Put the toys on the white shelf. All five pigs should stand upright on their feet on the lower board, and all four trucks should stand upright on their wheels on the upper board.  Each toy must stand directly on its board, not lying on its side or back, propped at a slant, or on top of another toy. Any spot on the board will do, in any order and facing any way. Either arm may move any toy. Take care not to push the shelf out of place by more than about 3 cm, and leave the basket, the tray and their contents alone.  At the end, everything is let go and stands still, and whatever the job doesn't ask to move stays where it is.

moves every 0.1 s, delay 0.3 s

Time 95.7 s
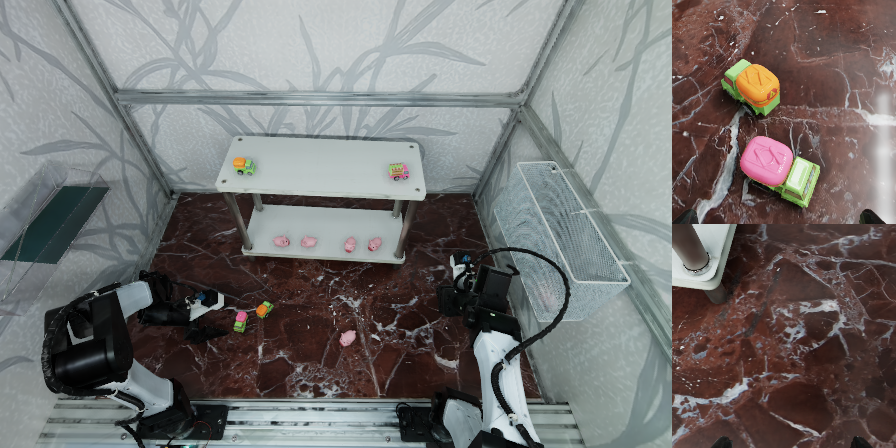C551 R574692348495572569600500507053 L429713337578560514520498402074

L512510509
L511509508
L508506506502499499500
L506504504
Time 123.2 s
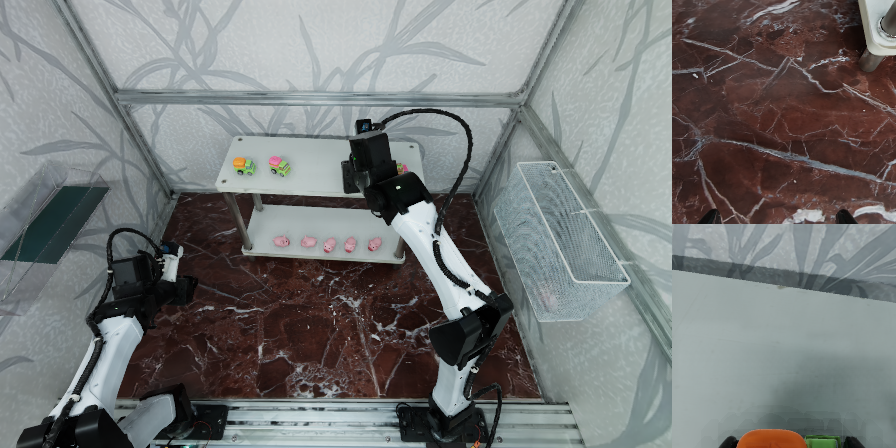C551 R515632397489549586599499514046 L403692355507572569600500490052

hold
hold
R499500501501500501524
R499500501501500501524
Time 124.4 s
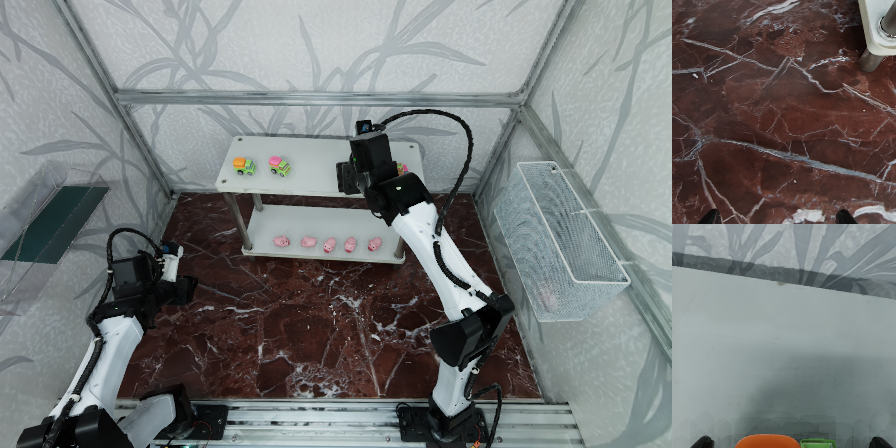C551 R515632397489550586599499514070 L403692355507572569600500490052

R515466449500505500500
R516467437502504501500
R515480437501503500500
R513493445499503499500
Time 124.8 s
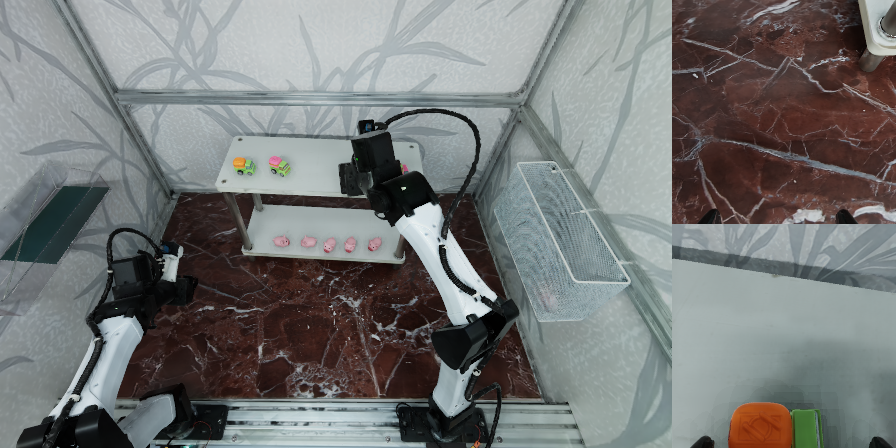C551 R517628391490551585599497513070 L403692355507572569600500490052

R506506465497502498500
R499515480495500497500
R498518493494501496500
R498516498495501496500
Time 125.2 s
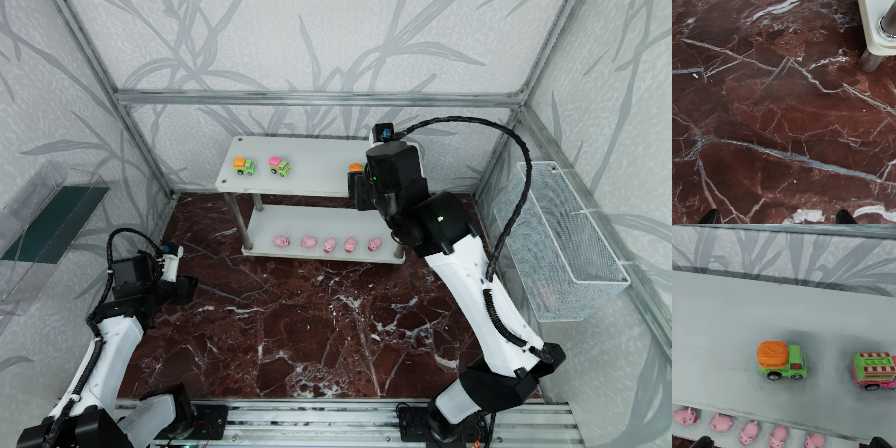C551 R520615371487544589599501514070 L403692355507572569600500490052

R500513499496502497500
R500513500496502497500
R500511500496502497500
R501509499497502497500
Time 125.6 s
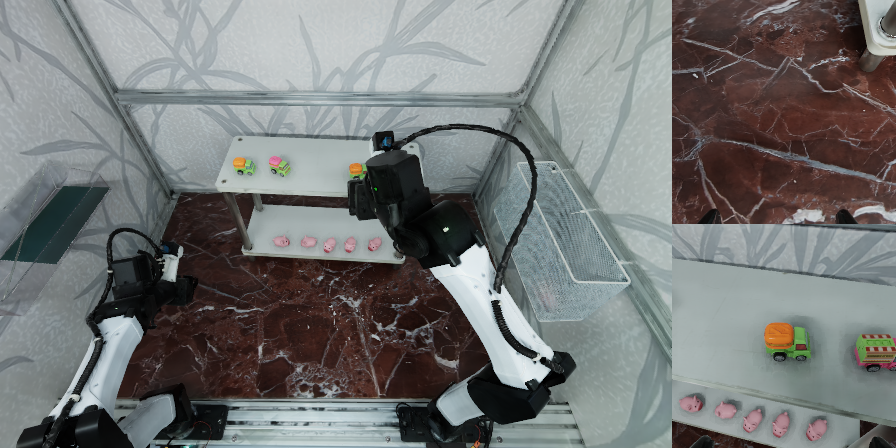C551 R519617368486545588599501515070 L403692355507572569600500490052

R500508500497502498500
R500507501498501498500
R500505502
R499504502
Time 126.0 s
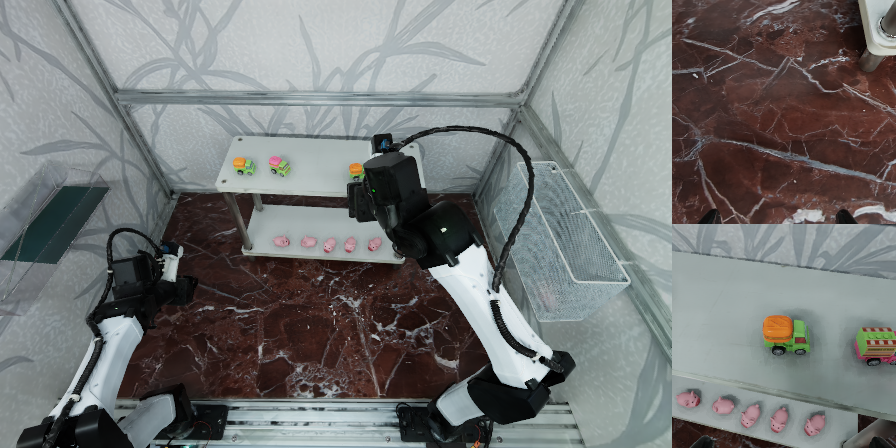C551 R519618367488547587599500514070 L403692355507572569600500490052

R498503502
R498503502
R499501501
hold
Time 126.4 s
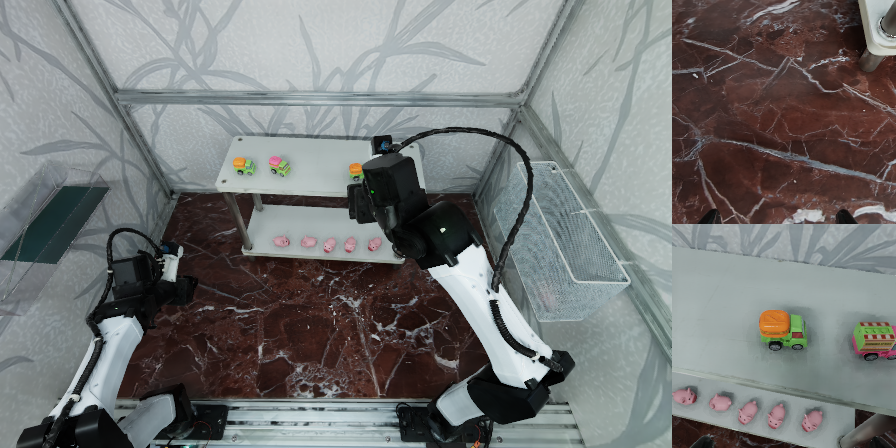C551 R520619367489548587599499513070 L403692355507572569600500490052

hold
hold
hold
hold
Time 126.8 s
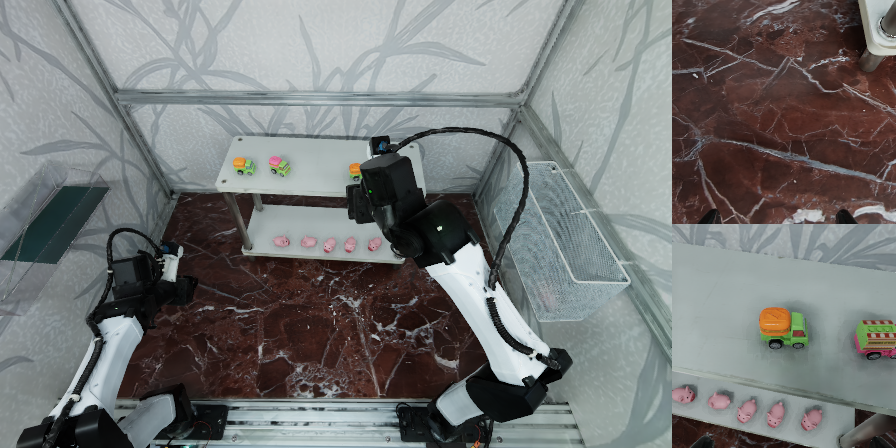C551 R519620367489549587599498513070 L403692355507572569600500490052

hold
hold
hold
hold
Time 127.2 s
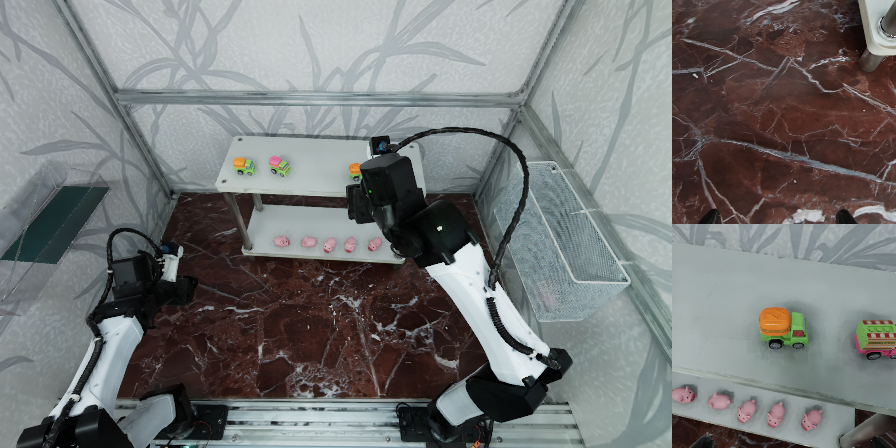C551 R519620367489549587599498513070 L403692355507572569600500490052

hold
hold
hold
hold
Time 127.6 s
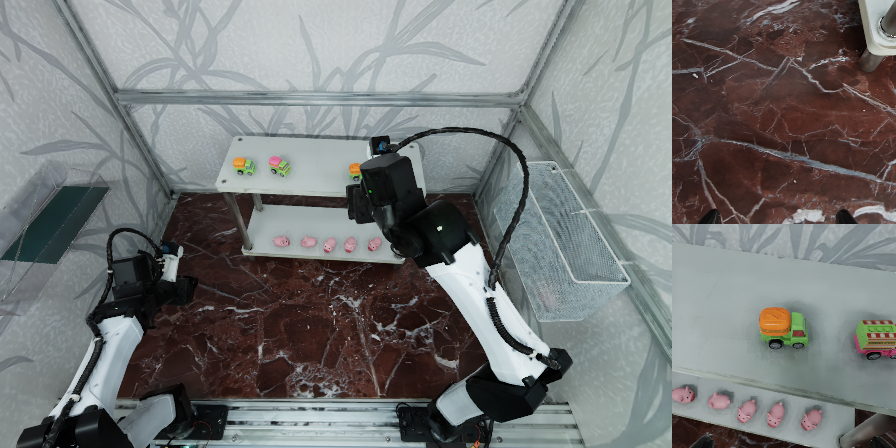C551 R519620367489549587599498513070 L403692355507572569600500490052

done
